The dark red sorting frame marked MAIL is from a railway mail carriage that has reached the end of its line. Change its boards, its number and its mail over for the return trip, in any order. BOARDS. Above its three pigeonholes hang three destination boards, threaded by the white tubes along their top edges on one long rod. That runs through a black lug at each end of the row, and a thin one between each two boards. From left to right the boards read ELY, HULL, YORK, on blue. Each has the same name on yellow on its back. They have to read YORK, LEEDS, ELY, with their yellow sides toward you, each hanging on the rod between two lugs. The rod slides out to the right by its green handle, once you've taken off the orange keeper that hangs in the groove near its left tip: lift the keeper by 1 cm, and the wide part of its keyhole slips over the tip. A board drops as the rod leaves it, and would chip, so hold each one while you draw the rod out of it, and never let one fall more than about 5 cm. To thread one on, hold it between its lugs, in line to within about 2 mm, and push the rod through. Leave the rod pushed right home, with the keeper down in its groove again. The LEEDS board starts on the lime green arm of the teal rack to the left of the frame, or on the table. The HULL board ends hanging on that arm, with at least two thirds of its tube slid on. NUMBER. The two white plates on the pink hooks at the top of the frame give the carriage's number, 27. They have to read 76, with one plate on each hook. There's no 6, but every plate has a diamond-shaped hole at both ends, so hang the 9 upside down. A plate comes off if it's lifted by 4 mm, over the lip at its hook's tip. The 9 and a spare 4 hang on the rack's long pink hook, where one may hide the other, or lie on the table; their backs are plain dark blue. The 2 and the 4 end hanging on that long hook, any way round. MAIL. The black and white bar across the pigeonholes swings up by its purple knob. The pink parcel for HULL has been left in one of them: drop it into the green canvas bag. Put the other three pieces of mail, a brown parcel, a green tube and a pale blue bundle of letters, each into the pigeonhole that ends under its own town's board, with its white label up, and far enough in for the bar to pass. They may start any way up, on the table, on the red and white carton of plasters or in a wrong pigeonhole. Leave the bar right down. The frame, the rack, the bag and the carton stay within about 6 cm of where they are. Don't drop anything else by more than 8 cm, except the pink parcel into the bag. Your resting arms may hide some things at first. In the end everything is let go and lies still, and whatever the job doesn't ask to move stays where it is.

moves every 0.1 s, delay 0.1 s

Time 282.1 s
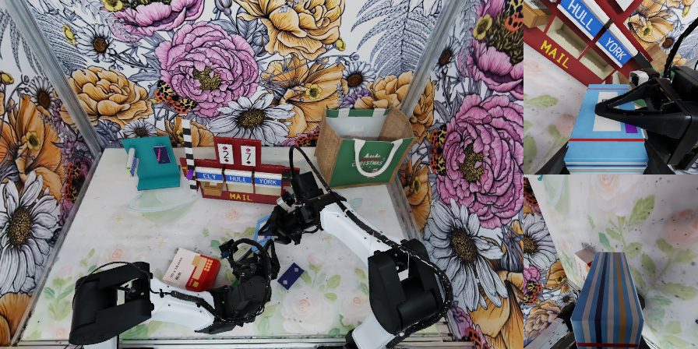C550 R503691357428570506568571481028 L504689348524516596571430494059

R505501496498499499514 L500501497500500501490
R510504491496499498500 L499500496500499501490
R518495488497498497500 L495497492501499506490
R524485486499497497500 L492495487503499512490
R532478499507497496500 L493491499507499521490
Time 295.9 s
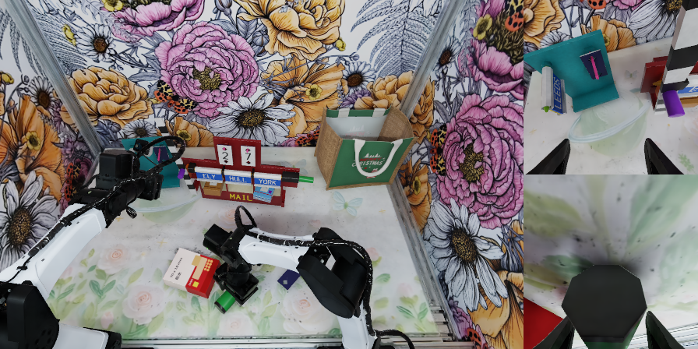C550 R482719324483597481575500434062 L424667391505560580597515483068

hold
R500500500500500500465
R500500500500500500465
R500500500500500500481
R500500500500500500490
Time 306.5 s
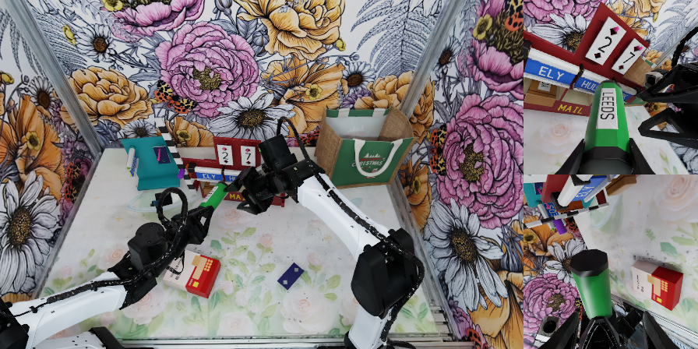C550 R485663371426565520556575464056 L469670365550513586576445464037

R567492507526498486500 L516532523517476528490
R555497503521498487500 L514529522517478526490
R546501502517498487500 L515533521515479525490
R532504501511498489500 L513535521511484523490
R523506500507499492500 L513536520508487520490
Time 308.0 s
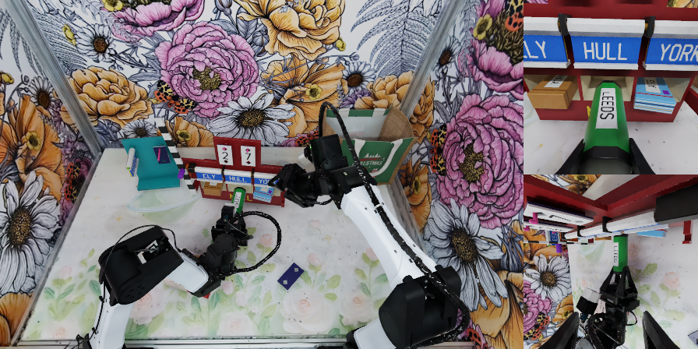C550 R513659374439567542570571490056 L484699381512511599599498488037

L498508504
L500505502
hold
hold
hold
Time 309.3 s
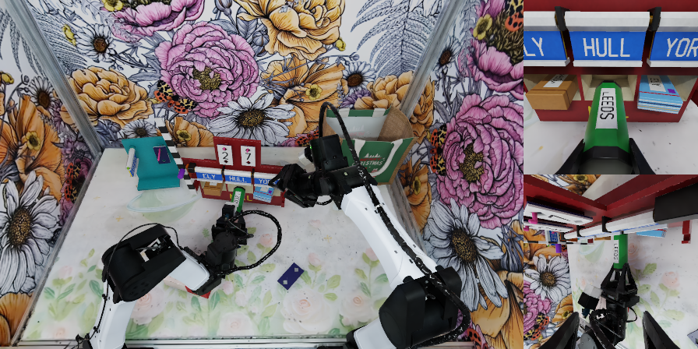C550 R513659374439567542570571490056 L484700384512511599599499488037

L500504506
L500506502498500502490
L500507500498500502490
L500507500498500502490
L500507500498500502490
L500507500498500502490
L500507500498500502490
L500507500498500502490
L500507499498500502490
L499507499498500502490
L499507499498500502490
L499507499498500502490
L499507499498500502490
L499507499498500502490
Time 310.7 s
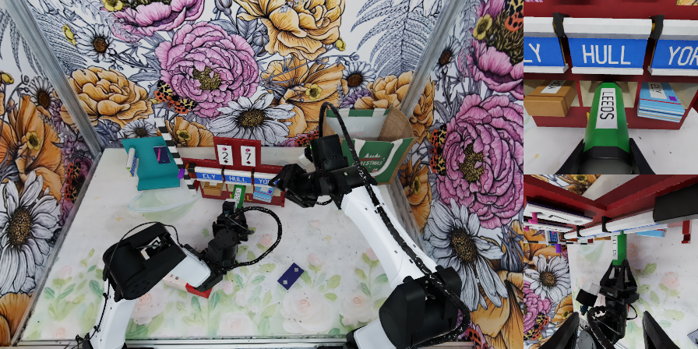C550 R513659374439567542570571490056 L484700385511511599599499489037

L499503499
L500496499
L500494500
L500494500
L500494500
L500494500
L500494500
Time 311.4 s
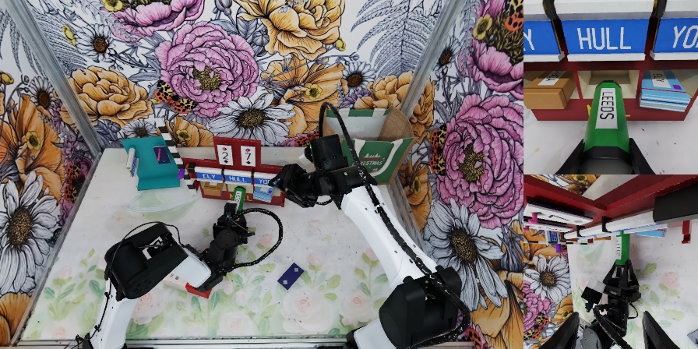C550 R513659374439567542570571489056 L483702385511514598599502489037

L500495499
L500495499
L500496499
L500497499
L500498499
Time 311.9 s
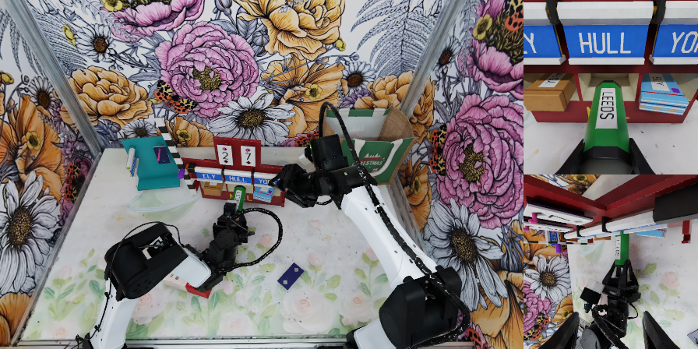C550 R513659374439567542570571489056 L484702385511513599599501489037

L500498499
L500498499
L500498499
L500498499
L500498500
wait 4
L503497505500501500490
L507495511501502500490
L508493521
L507493530503501500490
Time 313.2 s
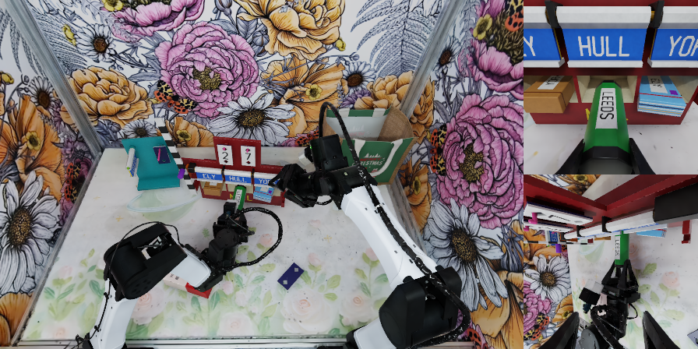C550 R513659374439567542570571489056 L485699387513511599599499487037

L506500536503501501490
L507502539505501500490
L507503541505500500490
L506503540505500500490
L503508531504499501490
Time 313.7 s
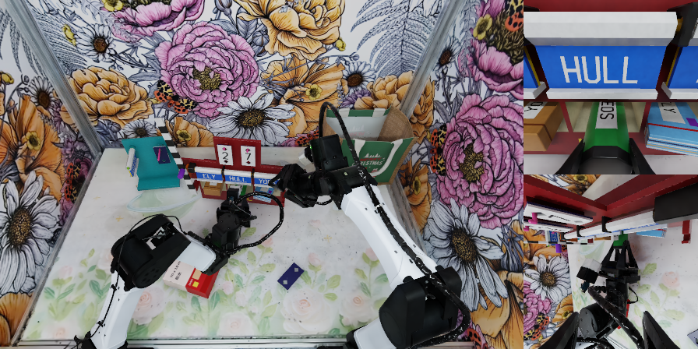C550 R513659374439567542570571489056 L486699401512509599599500488037

L501514522
L500513512
L501513507
L501512505
L501512505
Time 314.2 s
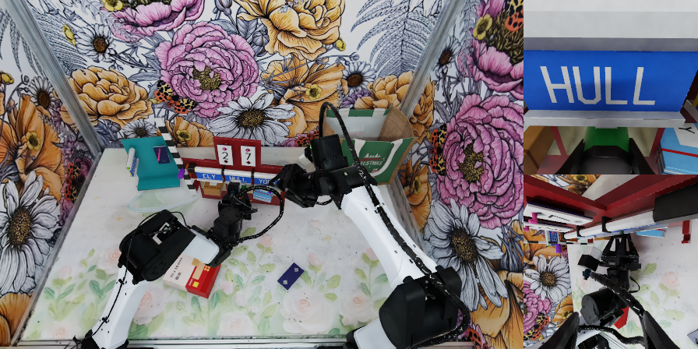C550 R513659374439567542570571489056 L486700405511506599599499489037

L501512505
L501512505
L501511504
L500508502
L500508502498500502490
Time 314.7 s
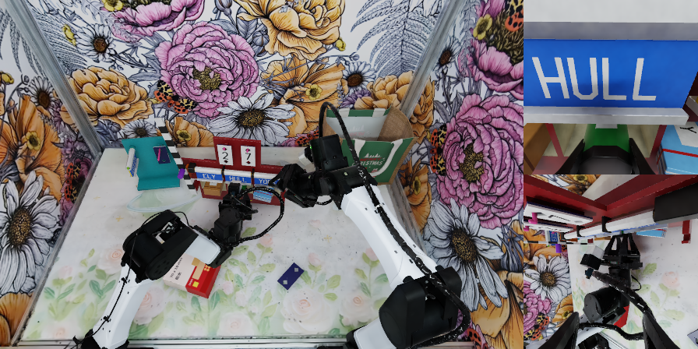C550 R513659374439567542570571489056 L486701405512504599599499488037

L500508502497500502490
L500508502497500502490
L500508502494500502518
L499508501490500503518
L498508500488500503513
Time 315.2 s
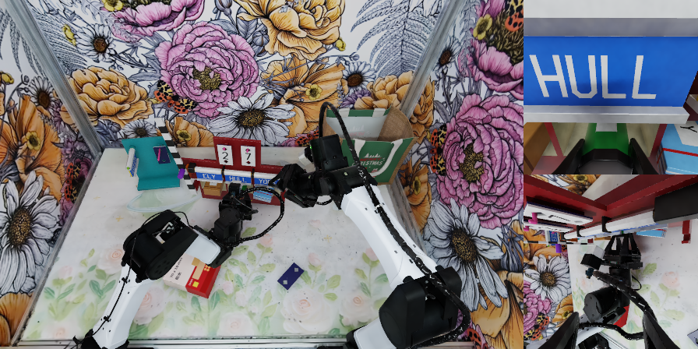C550 R513659374439567542570571489056 L486703406512507599599501488053

L497505498488499502500
L498500487487499502500
L498501476486499502500
L498496468485499500500
L497495463485499497500
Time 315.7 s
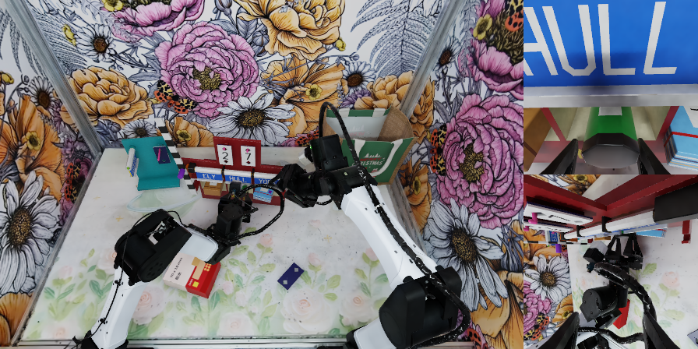C550 R513659374439567542570571489056 L485705403511522597599503488054

L498481465488501483500
L497469469490503471500
L480463476492502455500
L465462483492501445500
L448468485490500443500
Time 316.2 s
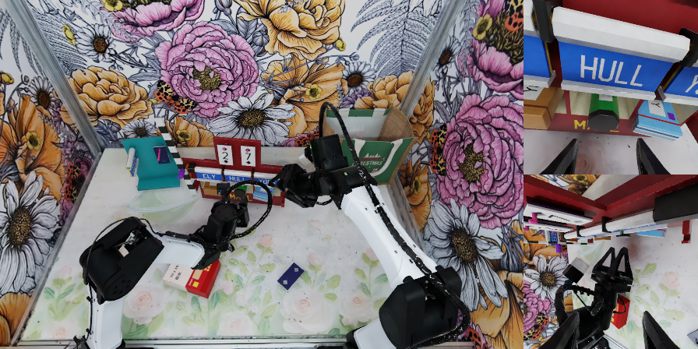C550 R513659374439567542570571489056 L481695392523526594593467486054

L445470484489501443500
L448468478490503447500
L450466475491505451500
L451463480494504460500
L451462485497504467500
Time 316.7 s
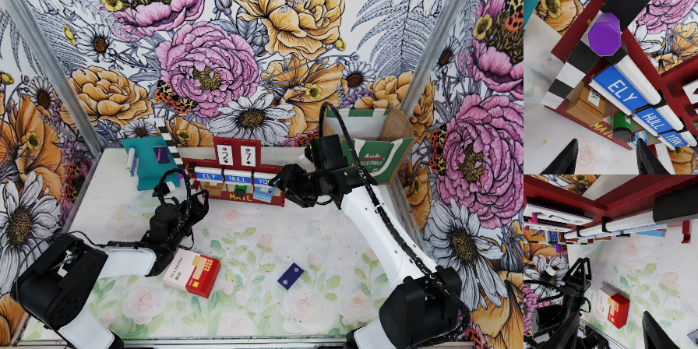C550 R513659374439567542570571489056 L455685388531520593562422496054

L460466488499503476488
L466474487500502482488
L483488493498503489493
L494498500497503493500
L505506504495504496500
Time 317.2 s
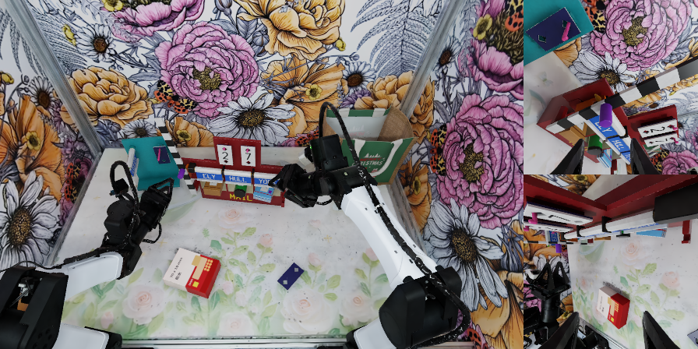C550 R513659374439567542570571489056 L438671387533507594539408493043

L509506507496503497500
L508504506496502498500
L506503502497501498500
L504501499498501498500
L503502499
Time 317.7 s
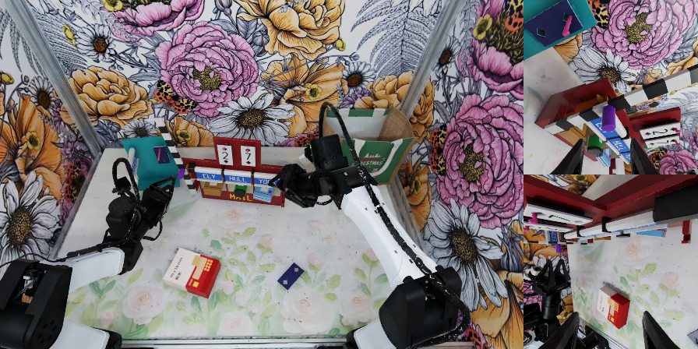C550 R513659374439567542570571489056 L439672389535509593537407495043

L503502499
L504502499
L503502499
L502502499
L502501499
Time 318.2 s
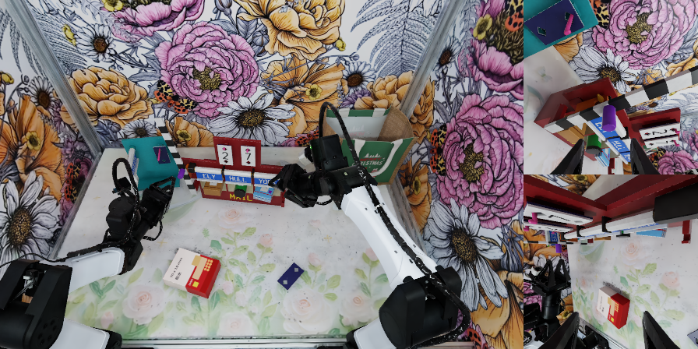C550 R513659374439567542570571489056 L439672389535509593536407496043

L502500499
hold
L501498500
L500498500
L500498500
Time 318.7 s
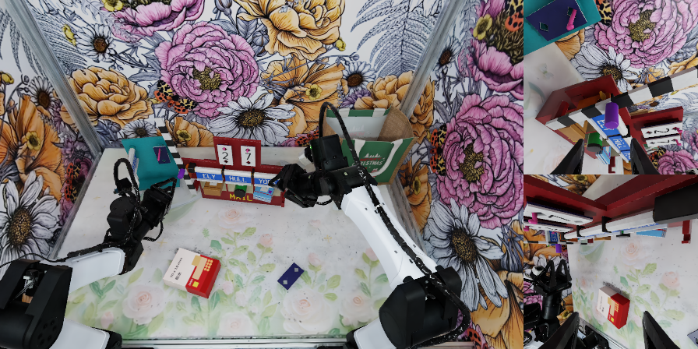C550 R513659374439567542570571489056 L439673389536510593536407497043

L500498500
L500498500
L500498500
L500498500
hold
hold
L499498500
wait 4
L503498510501500501500
L507499519502499502500
L509502525
L509510524
L507512520498499502500
L506509519
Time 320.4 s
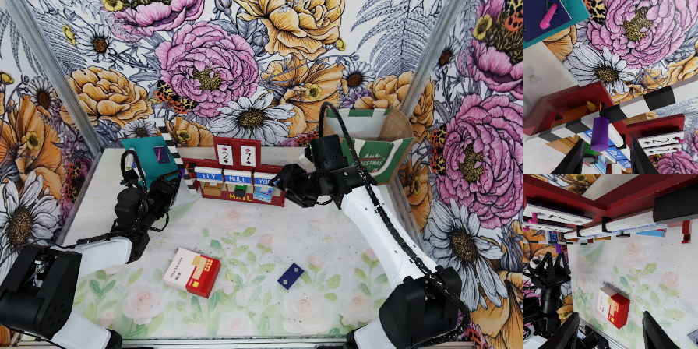C550 R513659374439567542570571489056 L443672397537509593536407494043

L504507513
L501509507
L499510503
L499510502
L499510502
L499510502
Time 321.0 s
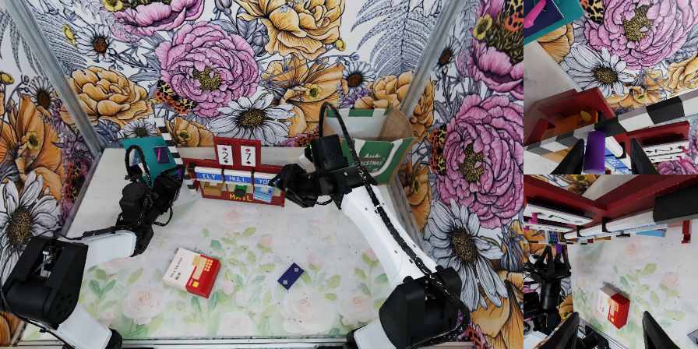C550 R513659374439567542570571489056 L444671399537508593536407494043

L499509502
L499506501
L499503500
hold
L500501500500501500467
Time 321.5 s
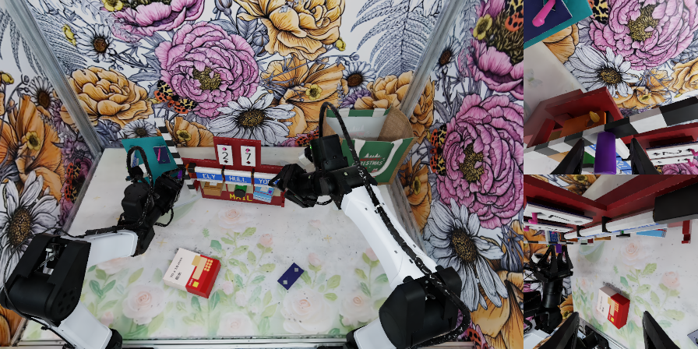C550 R513659374439567542570571489056 L444673400536510593537407495043

L500502500500501500467
L500502499499501500482
L500500500500501499493
L500500500500500499493
L500500500500500500493
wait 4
L506505498500498519490
L512510496501495538490
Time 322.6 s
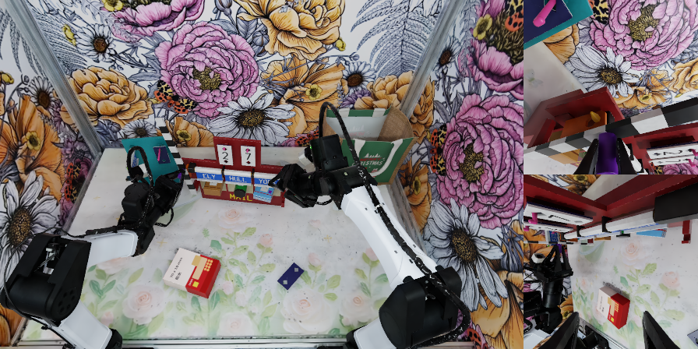C550 R513659374439567542570571489056 L445674400535510593539408495017

L523514496502495549490
L526517496502495552490
L524519496502496551490
L522520496503496550490
L521522497504496549490
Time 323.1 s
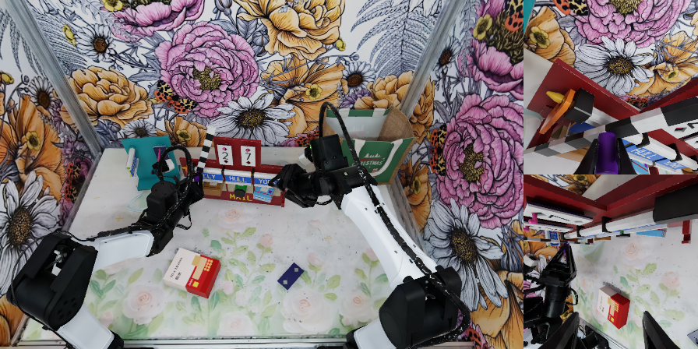C550 R513659374439567542570571489056 L458676398527519594578438490017

L520523497505496549490
L518522498506496548490
L517519499508496547490
L514522499508496546490
L513524499508497544490
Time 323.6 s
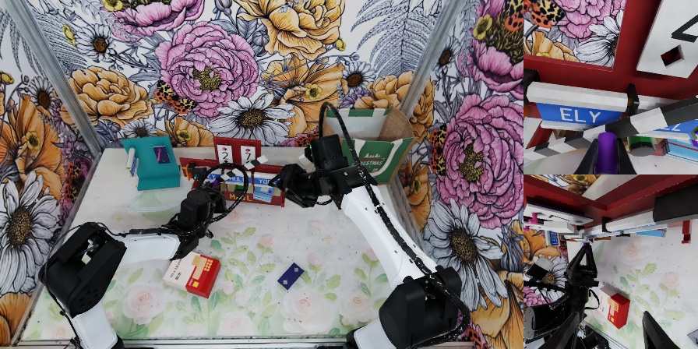C550 R513659374439567542570571489056 L470686397513525596599495488017

L509524499507498540490
L507523500505498535490
L504519500504498529490
L502516500504498525490
L501514500503499521490
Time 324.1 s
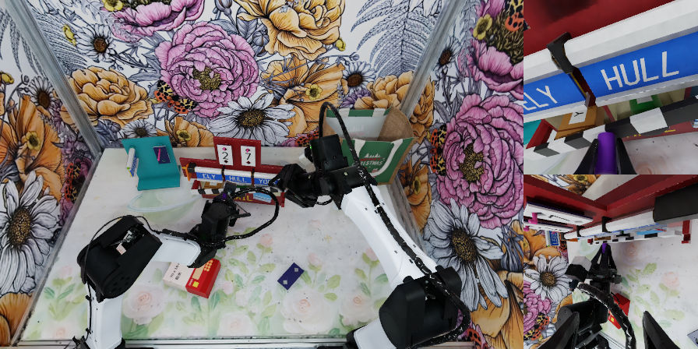C550 R513659374439567542570571489056 L474697396503523597592536489017

L500514500502499518490
L500511499501499513490
L500509499500499510490
L500506499499499506490
L500504499499499504490
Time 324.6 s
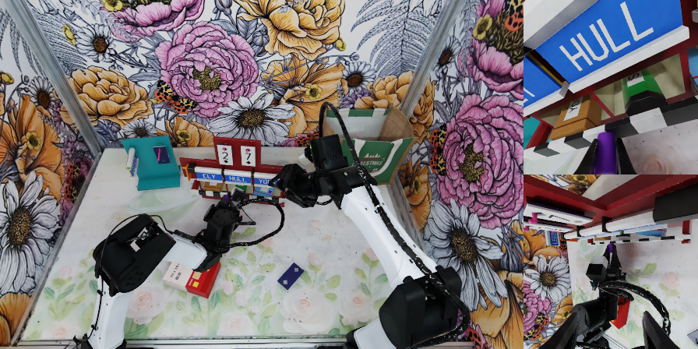C550 R513659374439567542570571489056 L475701396500521598586550490017

L500504499499499504490
L500504499499499504490
L500504499499499504490
L500504499499499504490
L500504499499500504490
L500504499499500504490
L500503499499500503490
L500504499499500503490
L500503499
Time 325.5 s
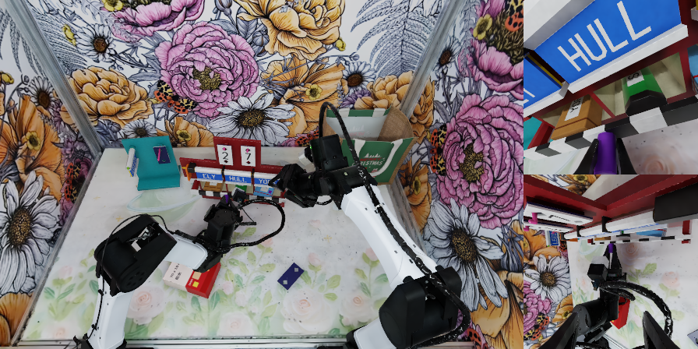C550 R513659374439567542570571489056 L475701396499520598585551490017

L500503499
L500503499
L500503499
L500503499
L500503499
L500503499
L500503499
L500503499
L500503499
L500503499
L500503499
L500503499
L500503500
L500503499
R501512493501494491538 L500503499499500501526
R502525486502488483538 L500503499499500500526
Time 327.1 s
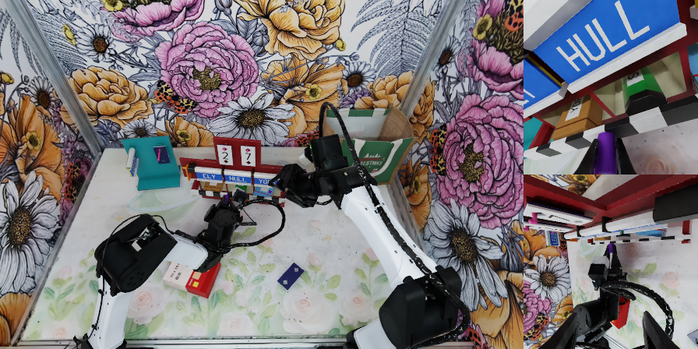C550 R513659374439567542570570490074 L475702396498521598584554490023

R505548475501479472520 L498500499500499498519
R505568465499472464500 L494490502503497494500
R511581455496465457500 L492485491504497492500
R517584449495460454500 L490483480503496492500
R523576445494456455500 L491491466497500495500
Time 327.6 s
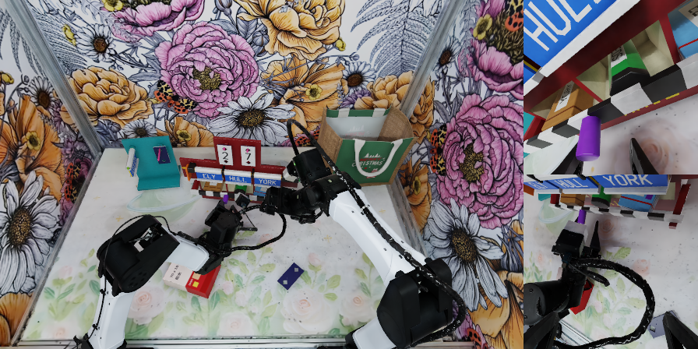C550 R513680362457587524590539519094 L473708392497527596579560485042

R527567444494454457500 L495492461492503497500
R529551451495457463500 L479473478492501494500
R529538457497461469500 L462460496491499491500
R524531468497470476500 L448446519494496486500
R519529475497477481500 L440441534495493484500
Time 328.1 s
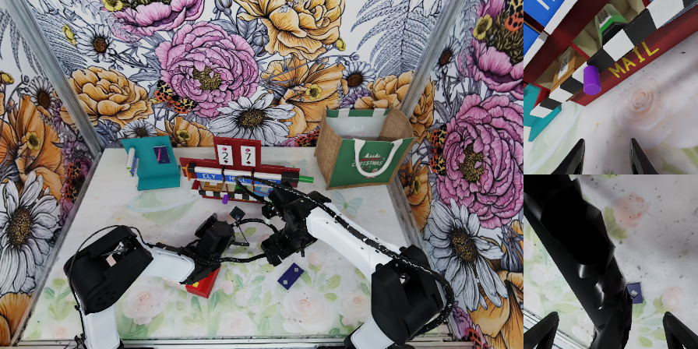C550 R519700344488599506578506562094 L465703383499541591576560474042

R516526481496485486500 L449448536498493484500
R515527485495491489500 L463452535500495485500
R512520489496495492500 L480460524503497486500
R509514491496496494500 L488464517505498488500
R507507493497497495500 L495468510507499489500
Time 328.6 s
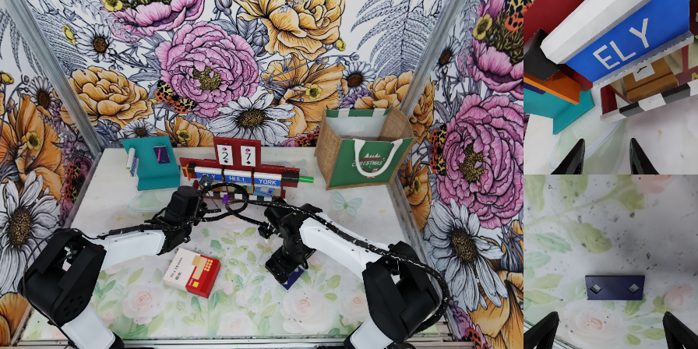C550 R522707340496600502571501570094 L448694394494549587581553475042

R506505493497498496500 L498467509508498489500
R506505493497498496500 L498465510510498489500
R507505492497498495500 L498463510511497489500
R507505492497498495500 L497462511511497489500
R507505491496498495500 L497462511511497489500
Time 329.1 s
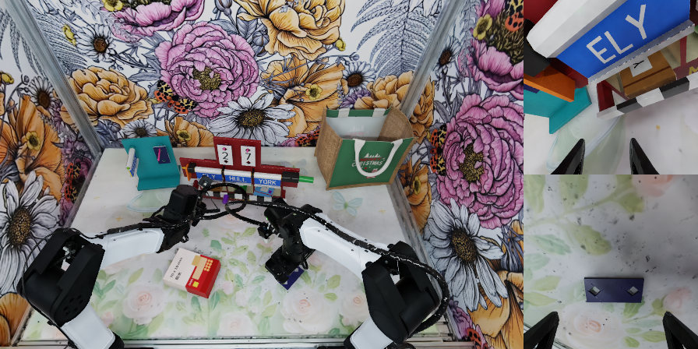C550 R522708340496600503570500571094 L448694393496551586581552473042

R506505492497499496500 L498466510511497490500
R505503493497499497500 L500476508508498492500
R504501495 L501489504505499496500
R502500498 L500498502
hold
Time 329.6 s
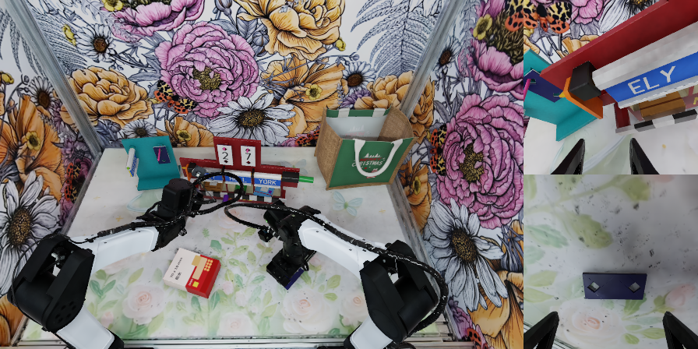C550 R523709339499600501569500572094 L448685396498543590586546480042

L499503500
L499504499
L499505499
L499505499
L499505499
L499505499
L499504499
L499505499
L499504499
L499504499
L499504499
L499504499
L499504499
L499504499
L499504499
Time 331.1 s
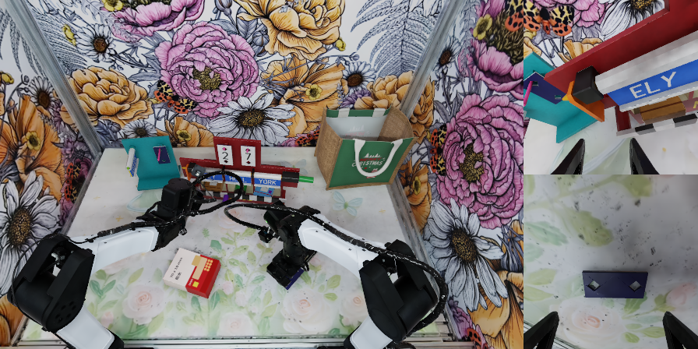C550 R524709338500600500569500572094 L448685396498542591587546481042

L500503499
L500502500
hold
hold
hold
hold
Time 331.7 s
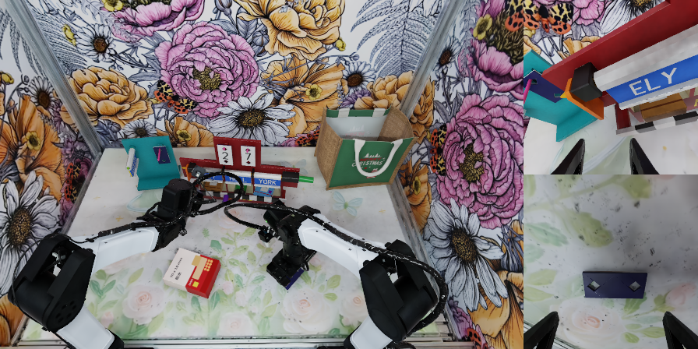C550 R523709338500600500569500572094 L448686396498542591587546481042

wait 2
R502510505501501501500
R504521509503502502500
R504526507502502501500
R507528502
R503522501
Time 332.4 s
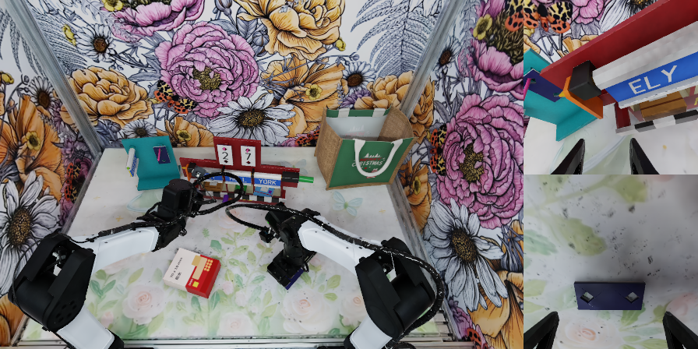C550 R524714340499600502570500571094 L448686396497543590586546480042

R502518501
R502517497499500499500
R503517493498499498500
R504514492498499498500
R504510493
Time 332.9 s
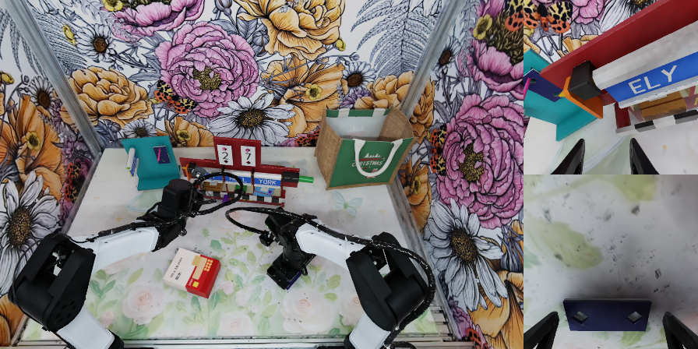C550 R524719340499600502570499571094 L448686396497543590586546480042

R503506495
R503505495
R504505495
R504505494
R504504495
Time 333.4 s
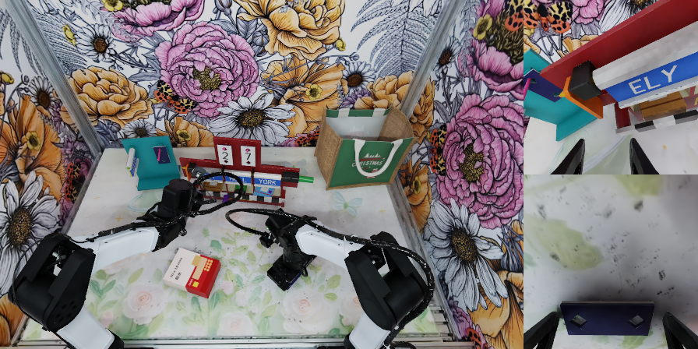C550 R524720340499600502570499571094 L448686396497543590586546481042

R502502497
R502502498
R502502498499500500473
R502502498499500500473
R502502498499500499486
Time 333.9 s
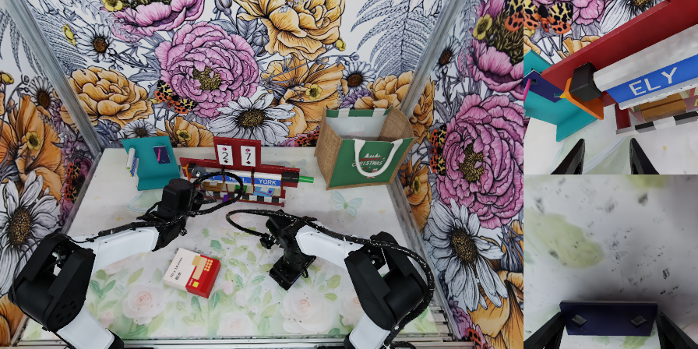C550 R524721339499600501570500572079 L448686396497543590586546481042

R502502498499500499490
R502502498499500500490
R502502498499500500490
R501502498
R501502497
R501502497
R501502497
R501502497
R501502497
R502502498
R502502498
R503488492497500500490 L520487496508511495518
R503473486494500500490 L539473493517523490518
R486457488494498510490 L551468475523535488510
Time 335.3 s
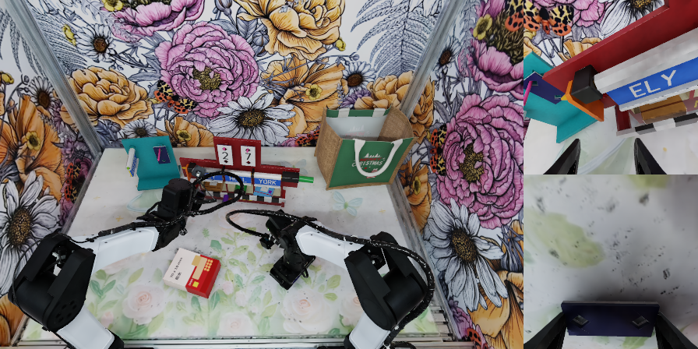C550 R526720338501600498569500572077 L450684396503539592586545478059

R464441497497498522490 L557464457527544488500
R439437510498496538490 L553456437532548489500
R426440514495495547490 L550449426536550489500
R424438512492492554490 L541450415538549492500
R424433512492489558490 L535452409538547494500
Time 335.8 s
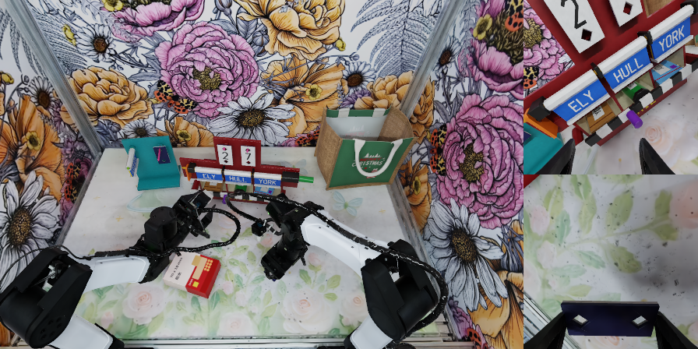C550 R509702340465593492561529573077 L465681376553513584572546448059

R433428511494487558490 L525457410537542496500
R442424511496487557490 L518461413535538497500
R455422511499487553490 L511472424529530498500
R463421511501487549490 L506482433524524499500
R473430510502489540490 L510486451517518499500
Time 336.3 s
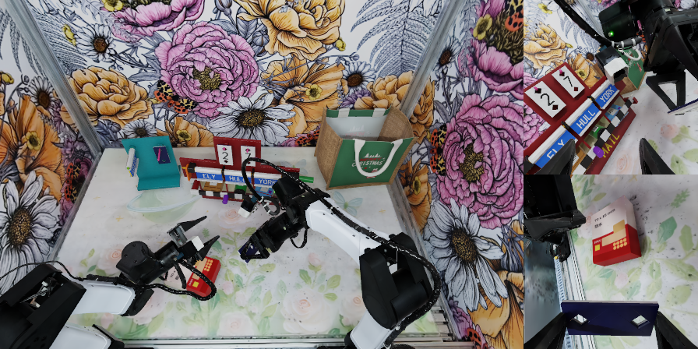C550 R491683344420557480526563573077 L471674350582489556550563440059

R481439508503490533490 L516488466513514500500
R488453505503493524490 L517488479509510499500
R492464504503495517490 L514491488506507499500
R494472504503496512490 L508494494504504499500
R496476504503497510490 L504496495502503500500
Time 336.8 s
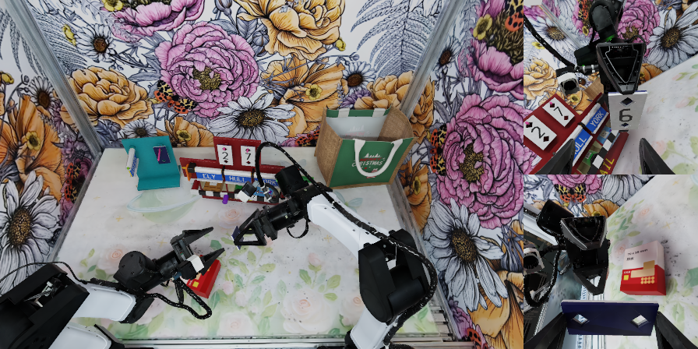C550 R487673345411537474507567574077 L477671343588484545543569441059

R497478504503498508490 L502498494
R497480504503498507490 L501498494
R497481504504498507490 L501498494
R498483503503499506490 L501498494
R499490502502499504490 L501498494
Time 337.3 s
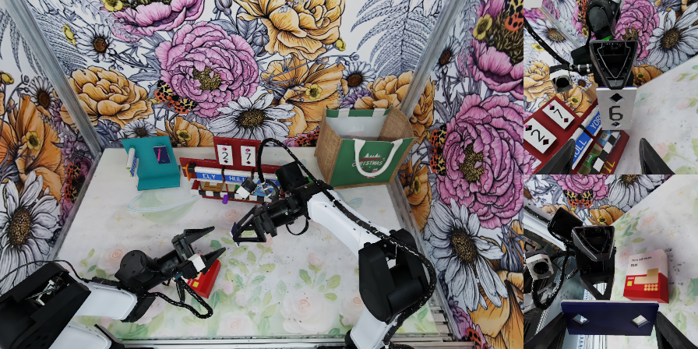C550 R486669347409533474502565576077 L477671343588484545543569442059

R500495500 L501499495
R500497500 L500500497
L499502498
L499502499
L499502499
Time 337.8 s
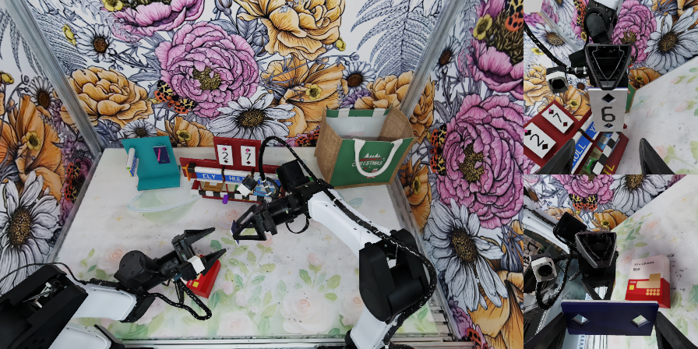C550 R486668347409531473500565576077 L477670342589483543542570442059

L499503500
L499502500
L499502500
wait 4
L508499505
L516498510500499499500
L521496513
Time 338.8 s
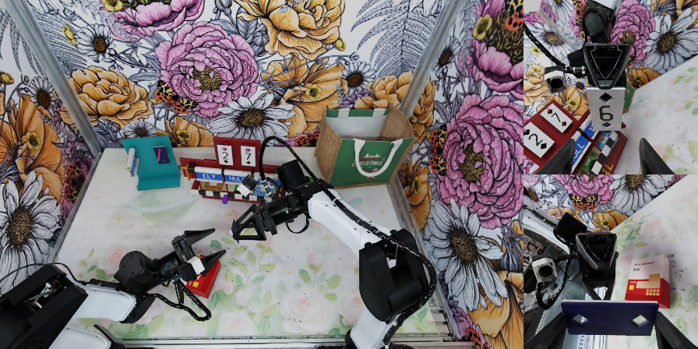C550 R486668347409531473500565576077 L479670341589484542541569441059

L522495517
L519492516501497499500
L518493514501498499500
L513497511
L507500509
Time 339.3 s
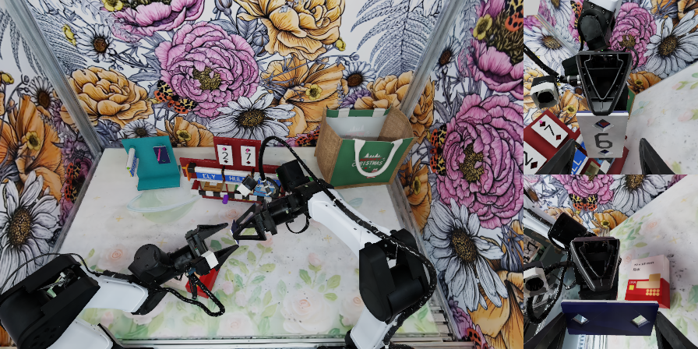C550 R486668347409531473500565576077 L486668344589482541541570441059

L504501507
L503500507
L503500506
L503500506
L503500505
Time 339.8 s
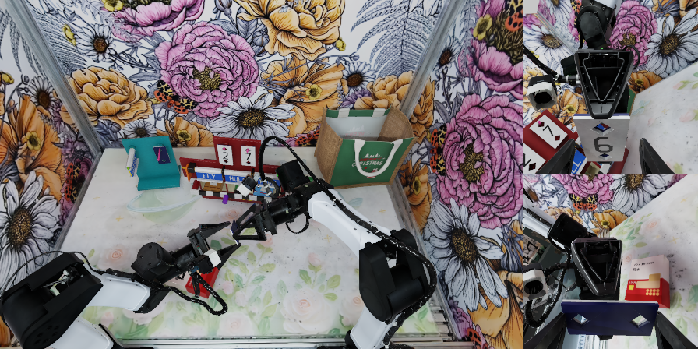C550 R486668347409531473500565576077 L487668345589482542541570441059

L502500503
L500499502
hold
L500499500500500500470
L500499500500500500470
